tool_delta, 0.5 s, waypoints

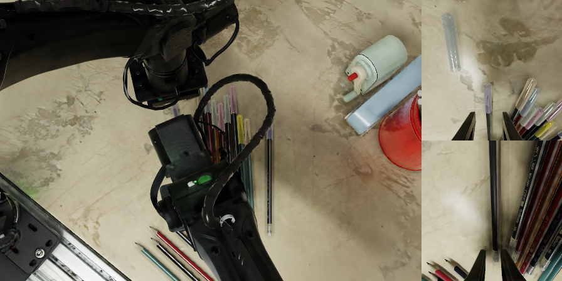R -14 737 79, -4 99 9, 97 2 25, 19. L -56 716 240, 1 100 -9, 97 1 25, 29. Camera 756, 0 97 23, 100 0 0

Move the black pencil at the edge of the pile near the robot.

R494501511499499499481 L500500500500500500501
